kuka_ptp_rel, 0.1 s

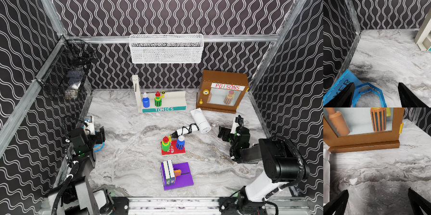R joints -2 96 22 46 3 9, 384 -327 50, 88 -8 -47, -15 -98 -11, 93. L joints 23 67 24 17 16 12, 337 400 136, 89 9 -44, 7 -100 -6, 71. Camera -122 51 888, 62 1 -78, 0 -100 -1

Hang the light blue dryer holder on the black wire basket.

L: PTP_REL {A1 3.36, A2 -0.25, A3 1.50, A4 -3.32, A5 2.60, A6 1.71}
L: GRIP(62.7)
